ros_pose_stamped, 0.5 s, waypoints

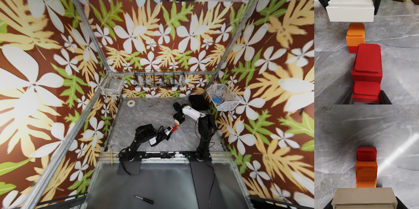R 318 -151 82, 1 0 -100, -78 -63 -1, 63. L 231 -74 23, 58 -74 -35, -79 -62 0, 31. Camera -138 52 922, 64 2 -77, 0 -100 -2
right_pose: {position: {x: 0.3179, y: -0.1507, z: 0.0825}, orientation: {x: -0.903, y: 0.430, z: -0.004, w: 0.002}}
right_gripper: {position: 0.0628}
left_pose: {position: {x: 0.2312, y: -0.0745, z: 0.0228}, orientation: {x: 0.739, y: -0.360, z: 0.512, w: 0.249}}
left_gripper: {position: 0.0311}

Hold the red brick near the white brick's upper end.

right_pose: {position: {x: 0.3184, y: -0.1513, z: 0.0822}, orientation: {x: -0.904, y: 0.428, z: -0.005, w: -0.001}}
right_gripper: {position: 0.0225}
left_pose: {position: {x: 0.2486, y: -0.0804, z: 0.0291}, orientation: {x: 0.738, y: -0.356, z: 0.517, w: 0.248}}
left_gripper: {position: 0.0000}
